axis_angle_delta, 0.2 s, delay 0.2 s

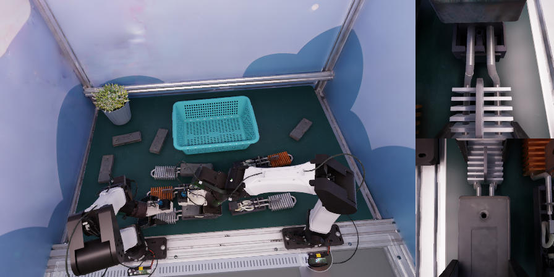R 106 78 89, 1 47 -88, 100 -2 0, 45. L 110 218 22, 0 -67 -75, -100 2 -2, 52. Camera -193 48 936, 57 -1 -82, -7 -100 -3

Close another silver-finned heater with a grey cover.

right position: 0.0 0.6 0.0; rotation: 0.93 -0.33 -0.13 1.4; gripper: 3.0
left position: 0.0 0.0 0.0; rotation: 0.40 -0.91 -0.13 0.1; gripper: 3.6
